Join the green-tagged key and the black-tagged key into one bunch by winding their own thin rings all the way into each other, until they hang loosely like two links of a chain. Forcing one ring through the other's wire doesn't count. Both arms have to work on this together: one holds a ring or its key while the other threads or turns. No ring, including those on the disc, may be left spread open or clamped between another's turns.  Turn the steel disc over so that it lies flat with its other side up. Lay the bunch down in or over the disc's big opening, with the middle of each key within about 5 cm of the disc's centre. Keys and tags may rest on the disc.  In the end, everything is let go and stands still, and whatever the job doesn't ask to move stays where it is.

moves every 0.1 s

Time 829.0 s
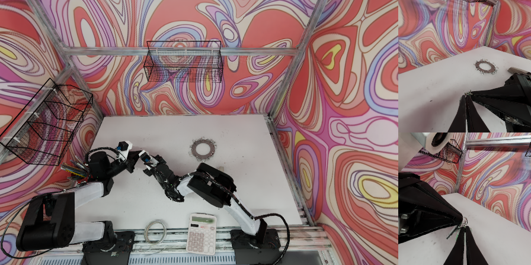C551 R436683368437499578576477561001 L433680369563523574576498436001

R497504499 L499497502
R497505499 L499499501
R497505499
R497505498
R498505499
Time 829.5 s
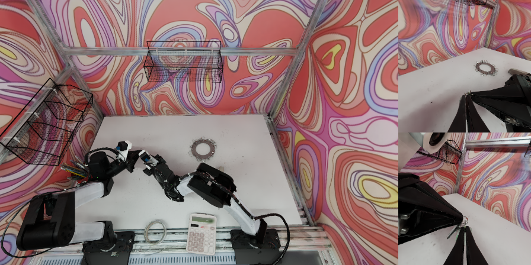C551 R436682368437498578576478561001 L433679369563521575577499436001

R499506499
R499506499
R498506499
R499506499
R499505499
R498505499
R499505499
R499505499
R499505499
R499505499
R499504499
R499504499
R500503500
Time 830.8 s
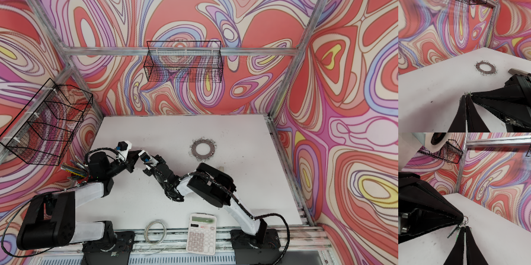C551 R435683368437498577576477561001 L433680369563521575577498436001

R500502500
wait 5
R500502500
R500503499
R499504499
R499504498 L500498500
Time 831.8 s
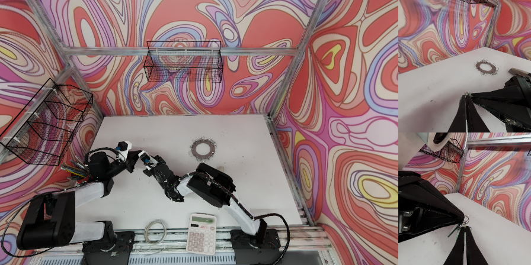C551 R435683368436499577575477562001 L432680369563522575577498436001

R499503498 L500497500
R499503498 L501497500
R499502499 L501497500
R499502498 L501497500
R499502498 L501497500
R499502498 L501497500
R499502498 L501497500
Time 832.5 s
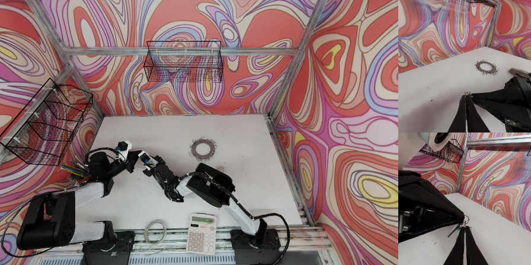C551 R435684368437498577576477561001 L432680369562522575577498437001

R500502498 L500497500
R500502499 L501497500
R500502499 L501497500
L501497500
L500497501
L500497501
L501497500
L501497500
L500497500
L500497501
L500497500
L501497500
L501497500
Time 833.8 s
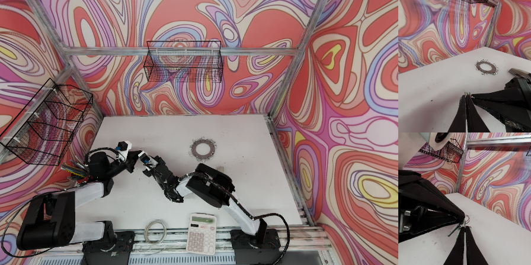C551 R435684368437498578576477561001 L432680369562522575577498437001

L501498500
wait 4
R500502499
R501503498
R501503498
R501503499
R500503499
R500503499
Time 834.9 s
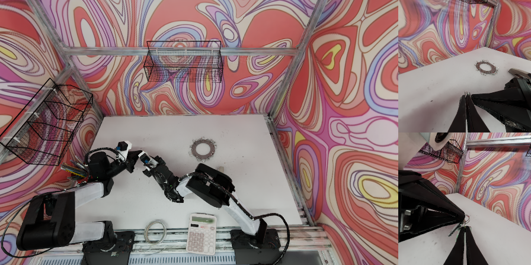C551 R435684367437498578576477561001 L433680369563521575577498436001

R500503499
L499502501
L499502501
L498502501
L498502501
L499502501
hold
hold
L499502501
L499502501
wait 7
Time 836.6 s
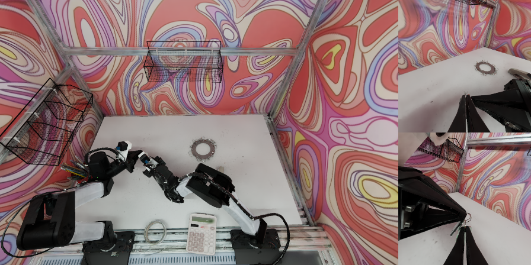C551 R435684367437499577576477561001 L433680369563521575577498436001

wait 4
L499500500500500500514
L500500500500500500514
L500500500500500500510
R502495502 L500503499
R502491504502501503499 L500504498
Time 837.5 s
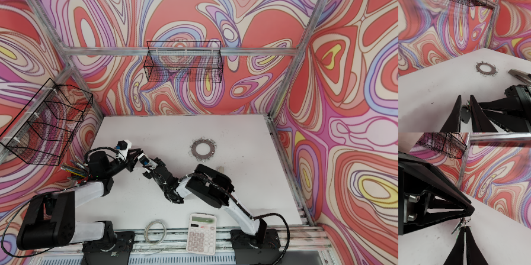C551 R434687366436502577574476562001 L433678370563520575577499436014

R502490504502501503499 L500504498
R502490504502501503499 L500504498
R502490504502501503499 L500504498
R502490503502501503499 L499504498493500504500
R501491502502501503499 L499503498487500509500
R501493501 L499501498482500514500
R501495501 L498500498480500517500
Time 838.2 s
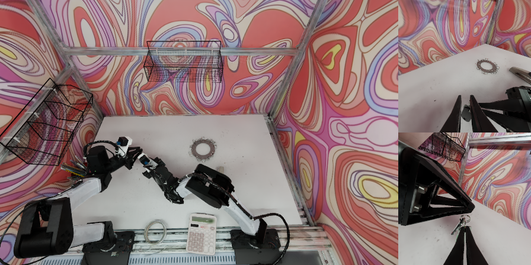C551 R434685366436499577575477562001 L432677371562528574577499436014

R501497501 L499510493476499518500
R500498501 L498520488472499518500
L498521486472499519500
L497519487472499519500
L497519487472499519500
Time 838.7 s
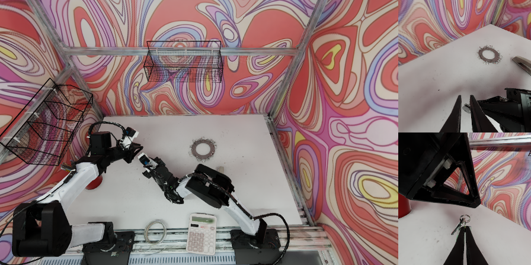C551 R434685366436498577575477562001 L433674372552558563577500436014

L496519486472499520500
L496518485472499520500
L496515484473499520500
L495514484473499520500
L493513482473499520500
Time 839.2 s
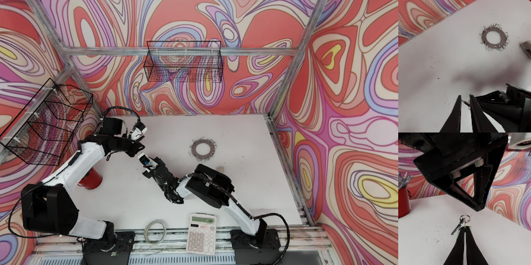C551 R434685366436498577575477562001 L434676374537581545577500436014

L493513482473499520500
L492512480473499520500
L493511479473499520500
L492510479472499520500
L491508478472499521500
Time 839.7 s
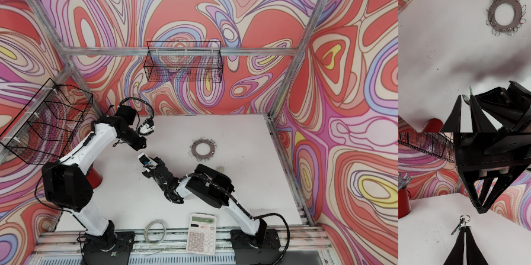C551 R434684366436498577575477562001 L435678375519595523576501435014

L490508477472498521500
L489507474477498516500
L489505472482498511500
L488503472487498508500
L491500478490498506500
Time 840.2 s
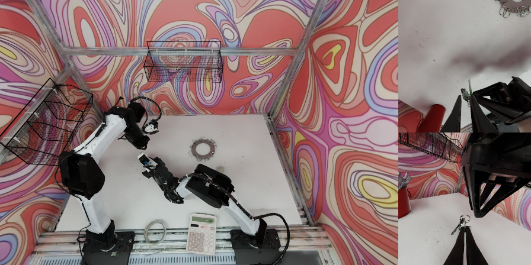C551 R434685366436498577575477562001 L435680373507599508576500436014

L493500483492499505500
L494499485493499504500
L495501486494499503500
L497502489495500502500
L498502492496500502500
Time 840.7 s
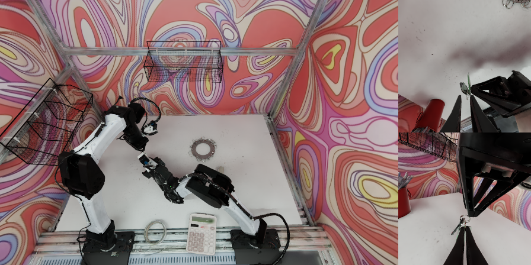C551 R434685366436498577575477562001 L433679370504600503577499436014

L499502495
L500502498
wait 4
L500502501
L500504501
L500505501
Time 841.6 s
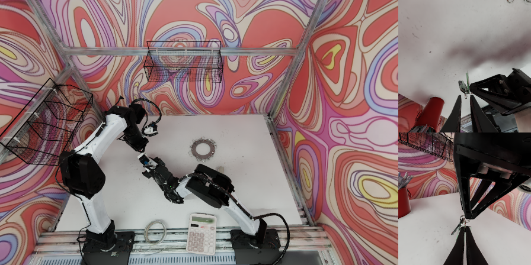C551 R434685366436498577575477562001 L433679369503600501577499436014

L500507501
L500507500
L500506500
L500504500
L500504500
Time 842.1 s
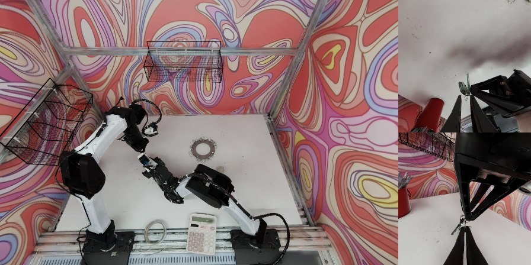C551 R434685366436498577575477562001 L433680369503600501577499436014

L500504500
L500504499
L500503499
hold
hold
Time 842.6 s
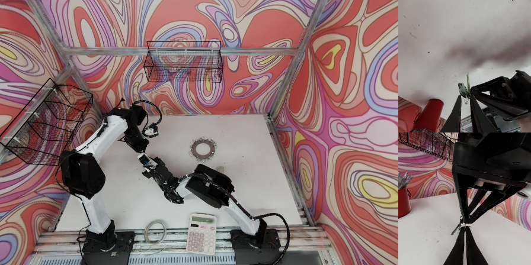C551 R434685366436498577575477562001 L433682369503600500577498436014

L500498501
L500498500
L500498499
L500498500
L500498500
L500498500
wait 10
L500497499
L500496499
L500496499
L500497499
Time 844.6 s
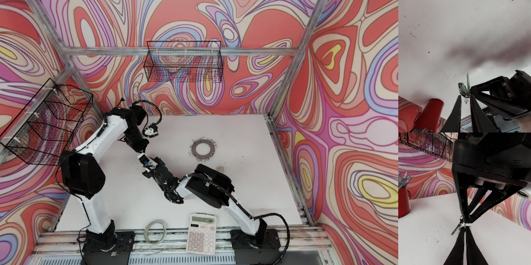C551 R434685366436498577575477562001 L433682369503600500577498436014

L501497500
L501497500
L500497500
L500498500
L500498500
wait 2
